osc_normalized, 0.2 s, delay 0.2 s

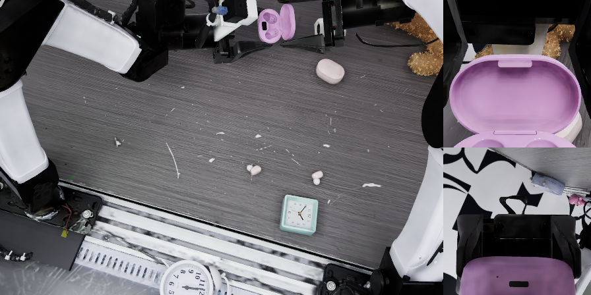R 377 -37 187, -21 93 -32, -85 -33 -41, 73. L 374 2 158, 43 -89 -14, -85 -35 -39, 57. Camera -96 -56 703, 38 11 -92, 28 -96 0

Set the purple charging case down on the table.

[0.015, -0.054, 0.025, 0.007, -0.005, -0.007, -0.57, 0.000, 0.000, 0.000, 0.000, 0.000, 0.000, 0.67]
